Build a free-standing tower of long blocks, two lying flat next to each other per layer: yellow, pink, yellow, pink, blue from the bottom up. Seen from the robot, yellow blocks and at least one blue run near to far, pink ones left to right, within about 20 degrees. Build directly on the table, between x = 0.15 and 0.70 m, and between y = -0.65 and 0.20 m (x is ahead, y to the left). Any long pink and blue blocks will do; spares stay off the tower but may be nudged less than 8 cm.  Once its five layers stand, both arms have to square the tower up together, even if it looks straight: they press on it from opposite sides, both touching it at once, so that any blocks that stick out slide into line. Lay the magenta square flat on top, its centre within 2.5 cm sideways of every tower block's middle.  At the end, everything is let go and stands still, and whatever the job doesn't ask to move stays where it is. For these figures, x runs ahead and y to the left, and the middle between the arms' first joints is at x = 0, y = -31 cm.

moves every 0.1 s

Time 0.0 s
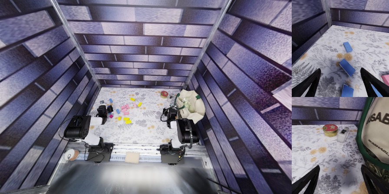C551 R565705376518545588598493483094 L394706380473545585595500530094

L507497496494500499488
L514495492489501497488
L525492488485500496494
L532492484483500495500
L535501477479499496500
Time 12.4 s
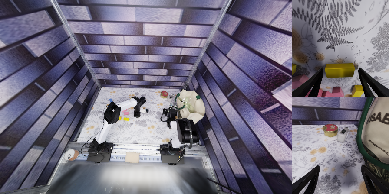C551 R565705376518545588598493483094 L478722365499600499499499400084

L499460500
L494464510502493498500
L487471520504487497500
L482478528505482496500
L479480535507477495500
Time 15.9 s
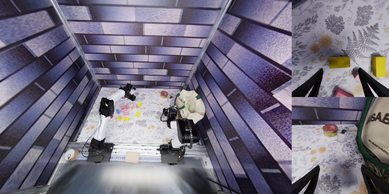C551 R565705376518545588598493483094 L460715414521592533585499448084

hold
hold
hold
L500505503500498500500
L500510505500497501500
L501513506500496501500
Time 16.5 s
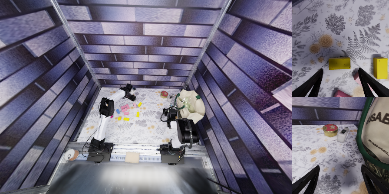C551 R565705376518545588598493483094 L460717415521592533586498449084

L501511506500497501500
L502505507
L503501508
L504499509503499500500
L504499508503500500500
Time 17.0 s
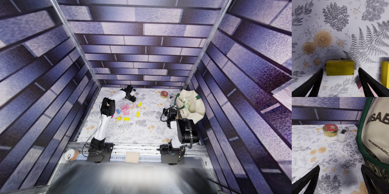C551 R565705376518545588598493483094 L459722415519593531587498451084

L504499508503500500500
L503500507503500500500
L503498506503500500500
L502498505
L502498504
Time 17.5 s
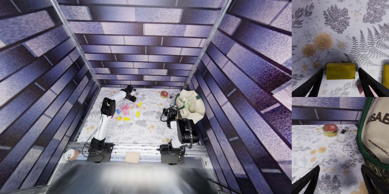C551 R565705376518545588598493483094 L460723416520592533587498452084

L502498503
L501499502
L501499502
L501498502
L501498502
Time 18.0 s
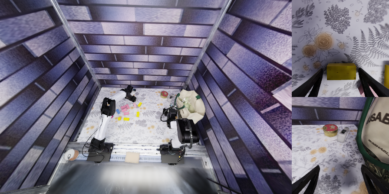C551 R565705376518545588598493483094 L460723417519592533588499452084

L501498502
L501497502
L501497502
L501497501
hold
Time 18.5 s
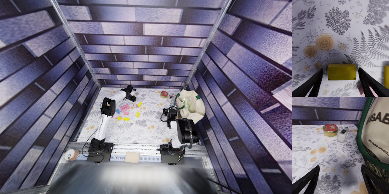C551 R565705376518545588598493483094 L460723417519592534588499452084

hold
hold
L501500500500500500466
L501500500500500500466
L500500500500500500483
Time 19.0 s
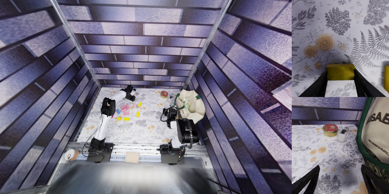C551 R565705376518545588598493483094 L460723417519592534588499452058

L500500499500500500493
L500500499500500500493
L500500499500500500493
L500490499500500500460
L500480499
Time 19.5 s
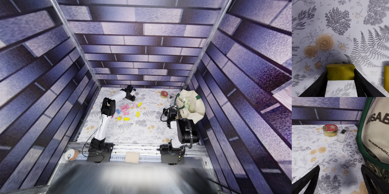C551 R565705376518545588598493483094 L460722417519592534588499452058

L501469499
L500462499
L502469485498506501490
L503479470497512502490
L505486457496519503490
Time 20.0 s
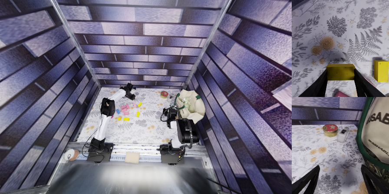C551 R565705376518545588598493483094 L460716414519593531586500448058

L508482454497523503490
L512477459500526500490
L512477461501527499490
L511480460501527499490
L512482461501527498490
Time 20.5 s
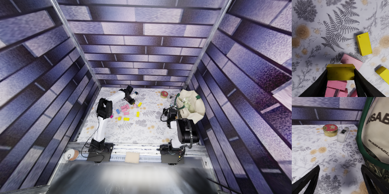C551 R565705376518545588598493483094 L462714398523595520568499427058

L513483461501528497490
L513484460501528497490
L512484459502528496490
L512485459502528495490
L512486459502528494490
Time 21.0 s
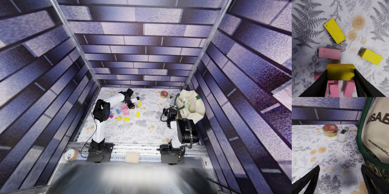C551 R565705376518545588598493483094 L465713383528595510542497409058

L513487459503528494490
L513490458503528493490
L513491458503528493490
L512495463503526492490
L510498469503524492490
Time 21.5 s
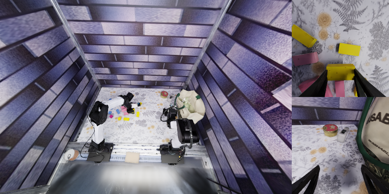C551 R565705376518545588598493483094 L467715369534594501513497401058

L508497479502518493490
L506500487502512494490
L505501492502508494490
L504503492501505495490
L504503492500504496490
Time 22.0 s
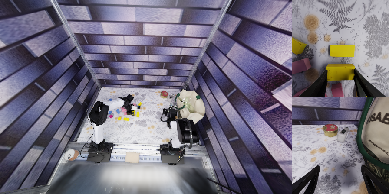C551 R565705376518545588598493483094 L468718366537593500503499400058

L504503494500503496490
L504504493499503497490
L504506491498503497490
L505508490497503498490
L505509489497503498490
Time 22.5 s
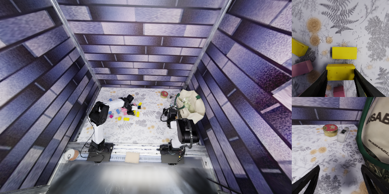C551 R565705376518545588598493483094 L469719367538592502502501400058

L505510489496503498490
L504508489496502498490
L502506490496502498490
L501504489496502498490
L501504489496502499490
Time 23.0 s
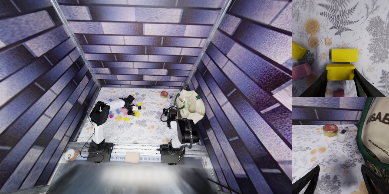C551 R565705376518545588598493483094 L470720367539592502501502400058

L501504489496502499490
L500504489496502499490
L500504490496501499490
L499503492497501499490
L500501495
L500500498
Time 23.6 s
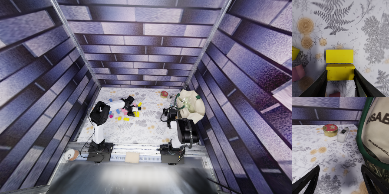C551 R565705376518545588598493483094 L471721364540592499500498400058

hold
hold
hold
L503501502500500500504
L506503504
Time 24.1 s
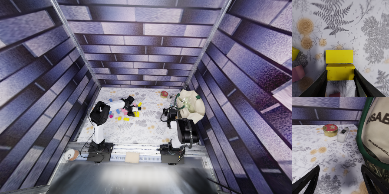C551 R565705376518545588598493483094 L471722364540592498500498400058

L506503504
L506500505
L505498505501500500527
L504497505501500500527
L504496505501499500516
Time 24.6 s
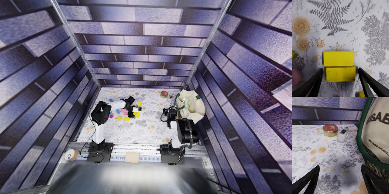C551 R565705376518545588598493483094 L472723364539592497499497400084

L503494506
L503486505
L502479503
L501469503
L501462503
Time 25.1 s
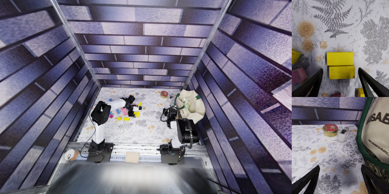C551 R565705376518545588598493483094 L472720365539592496499496400084

L491464511500494503500
L482469520499490506500
L473477526497485510500
L464487529495481514500
L460499527493479517500
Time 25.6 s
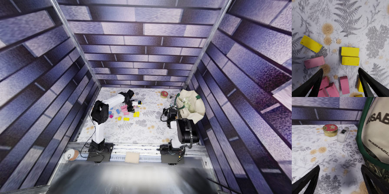C551 R565705376518545588598493483094 L468709374534594500510496401084

L459506523492478518500
L459506522493478519500
L460503523494478518500
L468501517496483514500
L470502514497485513500
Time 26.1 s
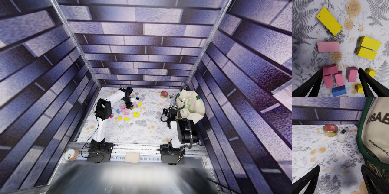C551 R565705376518545588598493483094 L458711384518598499532493406084

L472504511497486512500
L475504513498486512500
L476504512498487511500
L478504509498488510500
L481505507499490509500
